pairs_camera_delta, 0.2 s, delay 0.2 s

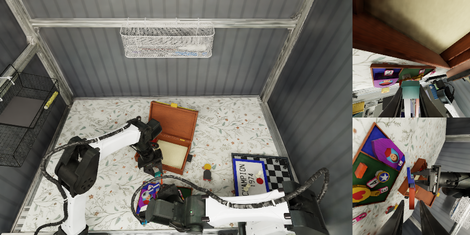R -40 261 734, -32 -13 94, -38 -89 -25, 32. L -77 233 857, 35 83 44, 92 -40 1, 31. Camera 882, 0 -63 -77

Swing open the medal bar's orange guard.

R: position x=-2 y=+0 z=+4 rotation rx=+0.3 ry=-0.2 rz=-0.1 grip=+1 | L: grip=-31
